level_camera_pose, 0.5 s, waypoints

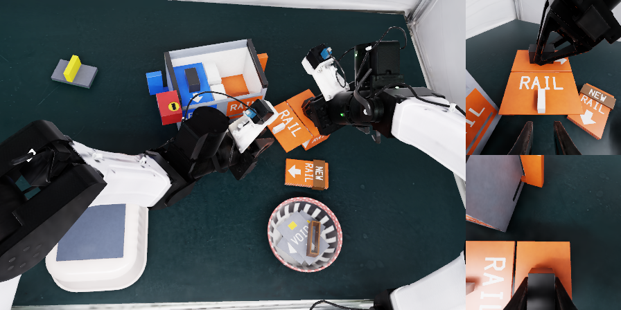R 216 631 416, -31 81 50, 85 0 53, 22. L 117 641 351, 78 37 50, 54 0 -84, 20. Camera 714, 8 90 44, 100 -9 0
R554658354469581550585500553022 L529660338578537550554500416020

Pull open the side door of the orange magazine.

R554658354469581550585500553000 L528670338577540549554500416020
